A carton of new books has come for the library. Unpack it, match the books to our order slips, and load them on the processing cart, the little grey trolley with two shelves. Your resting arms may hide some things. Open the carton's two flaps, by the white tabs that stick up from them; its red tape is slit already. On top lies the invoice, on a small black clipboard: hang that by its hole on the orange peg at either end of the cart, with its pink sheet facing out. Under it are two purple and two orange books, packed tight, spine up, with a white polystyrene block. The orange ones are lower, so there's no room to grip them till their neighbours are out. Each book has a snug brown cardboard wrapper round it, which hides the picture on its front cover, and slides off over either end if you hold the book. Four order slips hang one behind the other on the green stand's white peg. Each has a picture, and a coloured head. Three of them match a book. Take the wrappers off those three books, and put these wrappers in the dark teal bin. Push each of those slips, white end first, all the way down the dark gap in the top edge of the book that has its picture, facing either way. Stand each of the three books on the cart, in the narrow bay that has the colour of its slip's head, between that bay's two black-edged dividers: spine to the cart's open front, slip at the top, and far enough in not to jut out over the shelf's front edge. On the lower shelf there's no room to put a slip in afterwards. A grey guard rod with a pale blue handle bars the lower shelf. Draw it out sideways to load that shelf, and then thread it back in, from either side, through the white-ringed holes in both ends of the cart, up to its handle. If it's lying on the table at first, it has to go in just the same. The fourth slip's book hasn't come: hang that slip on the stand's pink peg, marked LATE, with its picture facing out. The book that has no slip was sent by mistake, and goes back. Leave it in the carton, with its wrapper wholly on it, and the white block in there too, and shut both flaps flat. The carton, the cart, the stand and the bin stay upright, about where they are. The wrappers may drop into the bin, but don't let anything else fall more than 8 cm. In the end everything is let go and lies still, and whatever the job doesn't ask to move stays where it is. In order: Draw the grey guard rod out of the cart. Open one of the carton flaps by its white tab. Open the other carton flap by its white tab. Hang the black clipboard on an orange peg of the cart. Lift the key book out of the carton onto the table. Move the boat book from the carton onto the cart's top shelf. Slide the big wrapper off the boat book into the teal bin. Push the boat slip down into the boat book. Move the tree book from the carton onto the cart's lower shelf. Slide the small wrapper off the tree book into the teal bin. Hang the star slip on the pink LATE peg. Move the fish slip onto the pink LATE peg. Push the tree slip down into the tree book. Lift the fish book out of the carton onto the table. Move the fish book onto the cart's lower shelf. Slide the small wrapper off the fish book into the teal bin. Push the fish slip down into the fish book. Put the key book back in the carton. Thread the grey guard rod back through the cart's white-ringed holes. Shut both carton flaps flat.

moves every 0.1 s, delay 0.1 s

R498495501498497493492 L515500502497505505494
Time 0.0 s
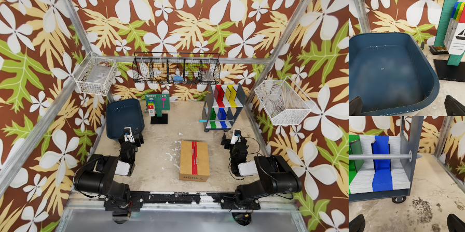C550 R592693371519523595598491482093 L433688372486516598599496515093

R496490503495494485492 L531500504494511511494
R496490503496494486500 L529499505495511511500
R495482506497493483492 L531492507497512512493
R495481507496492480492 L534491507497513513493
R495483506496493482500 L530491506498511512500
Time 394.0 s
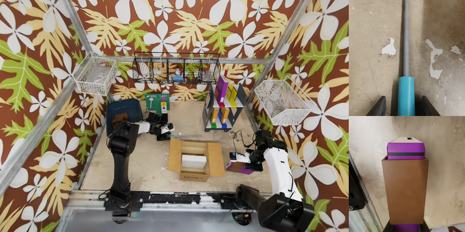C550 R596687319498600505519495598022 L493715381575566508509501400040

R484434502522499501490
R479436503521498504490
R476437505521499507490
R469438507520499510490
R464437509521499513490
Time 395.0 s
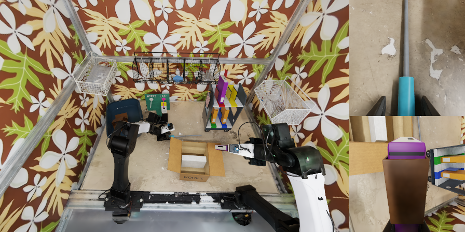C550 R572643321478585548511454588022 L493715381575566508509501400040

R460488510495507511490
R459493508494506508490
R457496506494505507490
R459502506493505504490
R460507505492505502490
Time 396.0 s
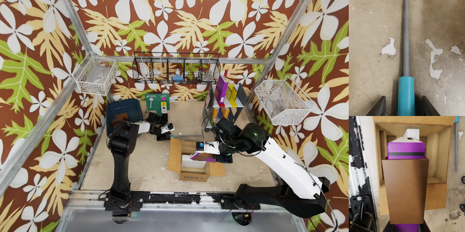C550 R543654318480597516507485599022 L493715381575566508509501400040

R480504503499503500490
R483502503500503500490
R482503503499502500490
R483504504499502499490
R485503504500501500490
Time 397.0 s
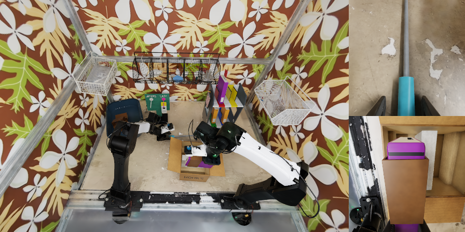C550 R537662317490599506507495600022 L493715381575566508509501400040

R489495504502501503490
R490494505502501503490
R491494504502501503490
R491494504503501503490
R491494504503501504490
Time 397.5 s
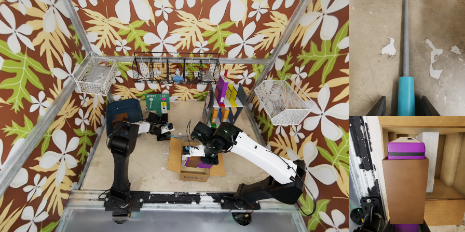C550 R535663317491600505507496600022 L493715381575566508509501400040

R492494504502501503490
R494496504
R496498502
hold
hold
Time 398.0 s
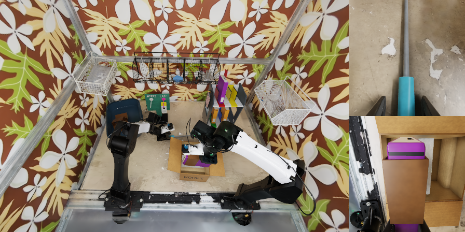C550 R533661318489599506508495600022 L493715381575566508509501400040

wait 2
R501504501
R501506503499500498490
R500511503498500496490
R500516504496500493490
R499518504496500493490
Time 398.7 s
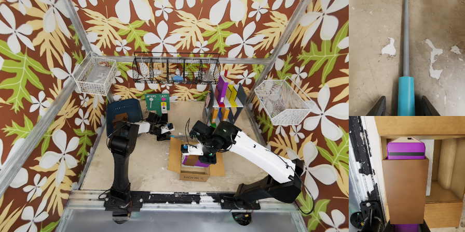C550 R533663318490599505508495600022 L493715381575566508509501400040

R500517503496500493490
R501514502497500494490
R504510501497500495490
R504510501497501495490
R504511501497500495490
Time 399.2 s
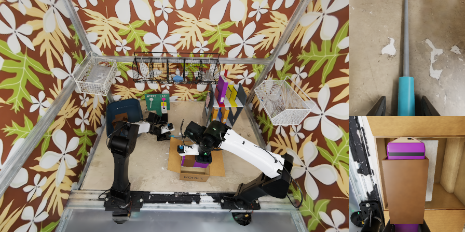C550 R531667319495600502508498600022 L493715381575566508509501400040

R503513501497500494490
R503515501496500494490
R503514501496500494490
R503514502496500494490
R503514501496500494490
R503515501497500494490
R503515501497500494490
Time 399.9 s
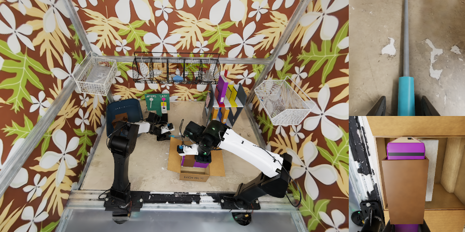C550 R530667319496600501508499600022 L493715381575566508509501400040

R503515501497500494490
R503515501497500494490
R504515502497500494490
R503514501497500495490
R503514501497500495490
R503514500497500495490
R503514500497500494490
R503514500497500494490
R504510500498500496490
R505507499499500497490
R505503498500500499490
R506500498501500500490
R506496497502500502490
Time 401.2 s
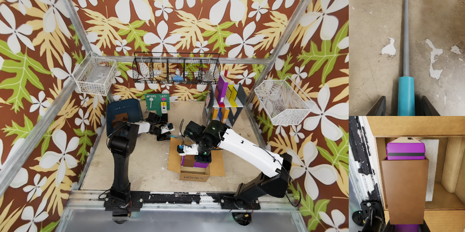C550 R531667319496600501508500600022 L493715381575566508509501400040

R507493497503499503490
R507489496504499504490
R508485495504499505490
R508482495505499506490
R508481494505499506490
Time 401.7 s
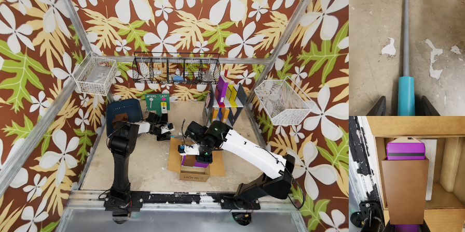C550 R531666319494600503508498600022 L493715381575566508509501400040

R507485495504499505490
R506488495503499504490
R505491496502499503490
R505492496502499502490
R505492496502499502490
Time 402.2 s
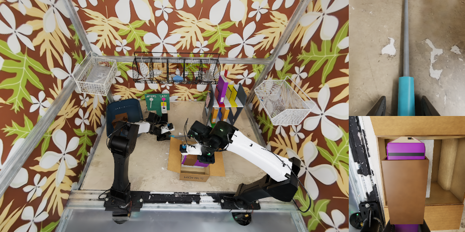C550 R532664319491599505508495600022 L493715381575566508509501400040

R505492496502499502490
R504493497
R503495498
R502499498
hold
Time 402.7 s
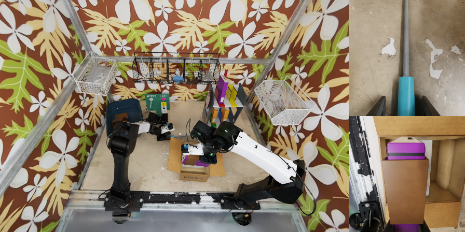C550 R533662318488599507508494599022 L493715381575566508509501400040

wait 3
R500503501499500499490
R499506501498500498490
R498511502497500496490
R497516503496500494490
R496519504495501493490
R496520504494501493490
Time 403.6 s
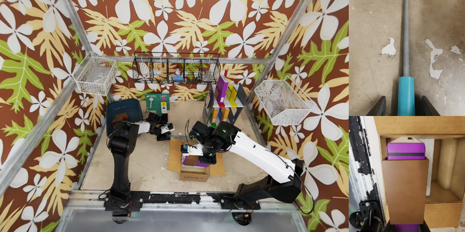C550 R533663318491599506507495600022 L493715381575566508509501400040

R497518503495501493490
R499514502496500495490
R499513502496500495490
R499513502496501495490
R499515502496501494490
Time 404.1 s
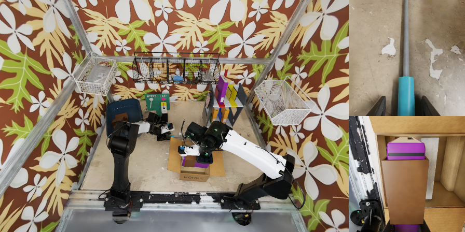C550 R531667319496600502507498600022 L493715381575566508509501400040

R499515502496501495490
R500512502497501496490
R501509501497501497490
R500508502498501497490
R500508501498501497490
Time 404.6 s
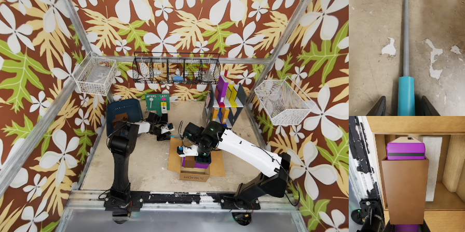C550 R531669319498600500507500600022 L493715381575566508509501400040

R500508501498501497490
R500508502498500497490
R501507501498500498490
R501505501
hold
hold
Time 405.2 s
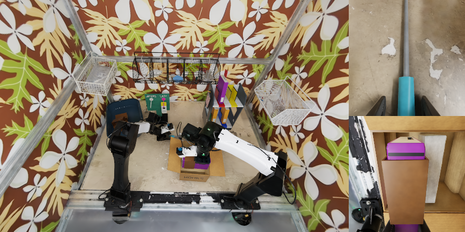C550 R531671319501600499507501600022 L493715381575566508509501400040

hold
hold
hold
hold
R499504500500500501490
R498508500501500502490
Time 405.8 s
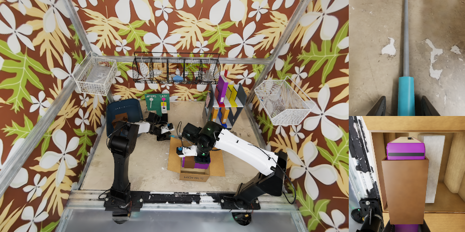C550 R531671319501600499507501600022 L493715381575566508509501400040

R498511500
R498510500502501504490
R497508501503501505490
R498506501503501506490
R497505501504501506490
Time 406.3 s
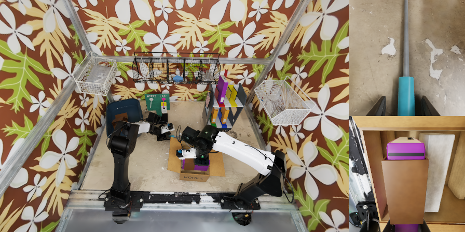C550 R531678319502600498507502600022 L493715381575566508509501400040

R497506501504501506490
R497507500503501505490
R497508501503501505490
R496509501503501505490
R496510501503501505490
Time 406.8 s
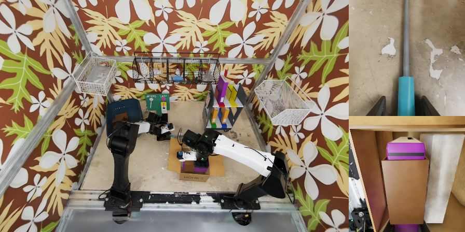C550 R532684319500600499507501600022 L493715381575566508509501400040

R496510502503501505490
R496510502503501505490
R495509502503501505490
R495508502503501504490
R495503502502501504490
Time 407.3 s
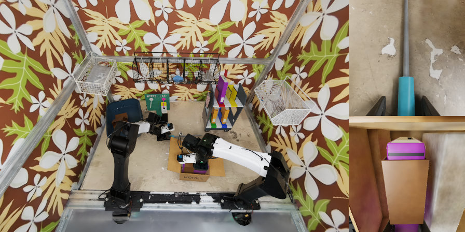C550 R532691319500600499507501600022 L493715381575566508509501400040

R496503502502501504490
R497503501502500504490
R498505500501501503490
R498502501501501503490
R497501501502501503490
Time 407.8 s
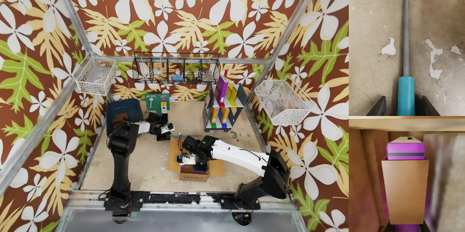C550 R532694319499600500507500600022 L493715381575566508509501400040

R498502500
R499504499
R499503500
R498503500
R498503500
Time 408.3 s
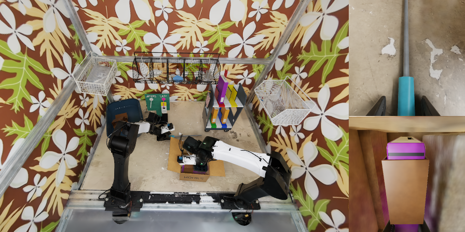C550 R532695319498600501508499600022 L493715381575566508509501400040

R499503499
R499503499
R499503499
R500503500
R500503500
R499503500
R499503500
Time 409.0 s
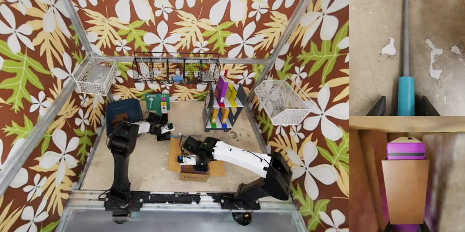C550 R532695319497600501508499600022 L493715381575566508509501400040

R499503500
R499503500
R499503500
R499503500499500499517 L500500500500500500461
R499503500499500499517 L500500500500500500461
R500503500499500499515 L500500500500500500482
L500500500500500500485
R501498499 L500500500500500500485
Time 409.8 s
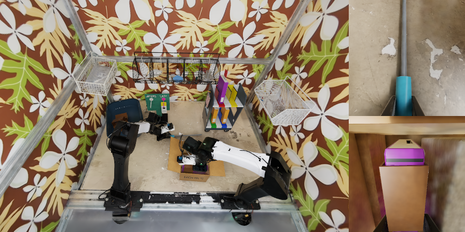C550 R531696319496600502508499600037 L493715381575566508509501400016

R501498499 L500500500500500500485
R501498499
R501498499
R502492498
R503486497499500499500
R504474498
R504465498499500499500
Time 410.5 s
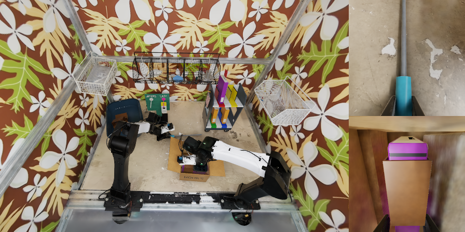C550 R532695319498600500508500600037 L493715381575566508509501400016

R501455499500500500500 L500489498499500500490
R500449499500499501500 L500479497498500500490
R505463503503499509500 L500467499
R512480506505499515500 L501456503502500499490
R521493509508498520500 L501452510513502498490
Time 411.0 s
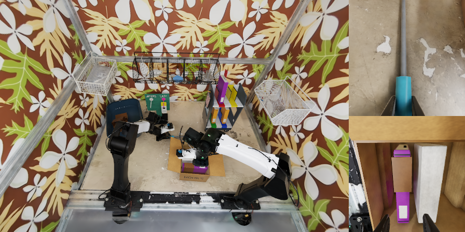C550 R531680321492600503508498600037 L493714378573568504510496401016

R519492513512497525500 L501451514523503497490
R514490516515494527500 L500454515529504497490
R511490518517493527500 L500459513531505497490
R509489519519492526500 L500463513532505497490
R508488518520491525500 L501463515534505497490
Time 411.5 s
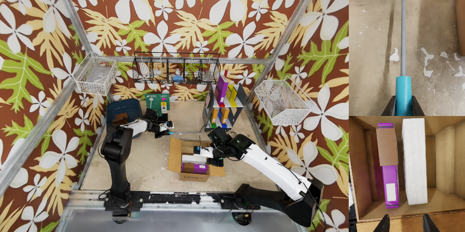C550 R543679324468594514513490599037 L491703379573567515507515401017

R508486518523490524500 L503461516535504497490
R509484518525489522500 L504459518536504497490
R510483518527489520500 L505458519537503497490
R510481518528488519500 L505457519537503497490
R511481517530488517500 L506458518537503497490
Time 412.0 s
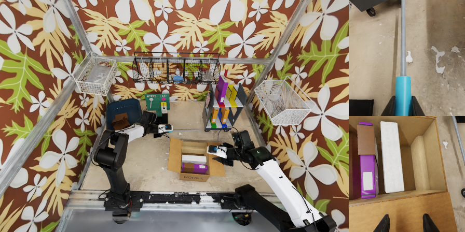C550 R553677330446578533518472594037 L490697381573561532504543410017

R512480517531488515500 L507457518537503497490
R513479516532489512500 L510458521535503497490
R514479516533490510500 L511459523533502497490
R515478516534490507500 L514463529526502497490
R516478516535490505500 L515469531519502497490
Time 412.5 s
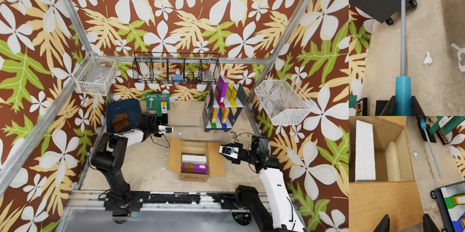C550 R563674337435555553523448582037 L491692385573550547501567426016

R516475517537491502500 L513475526513502497490
R516476517537491501500 L510478521511501497490
R518477519537492498500 L507480513510501496490
R521477520537494495500 L507480510509502496490
R522478522537495492500 L507480510509502496490
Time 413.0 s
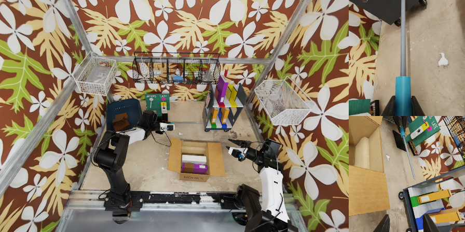C550 R571669343432534566523425562037 L493690389573547550501572430016

R523478523537496490500 L507481509508502496490
R524481527536498487500 L507482509508502497490
R525483530535500485500 L506485507506502497490
R522489533531501484500 L504490503504502498490
R520494535527502484500 L502496500
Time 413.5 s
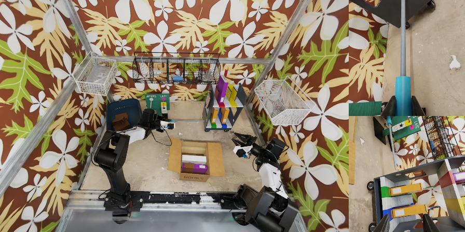C550 R583668355434513574516406531037 L494685392574542552502576435017

R517497535524504484500
R512505534519504486500
R507511533514504488500
R505516533510504490500
R505507527510505491500
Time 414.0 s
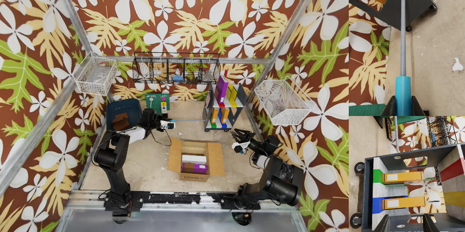C550 R588677367436510576507402519037 L494684392575541552502577436016

R503508527508504492500
R501512528506504493500 L499502500
R499518530504503494500
R500515524503503495500
R500510520504503495500
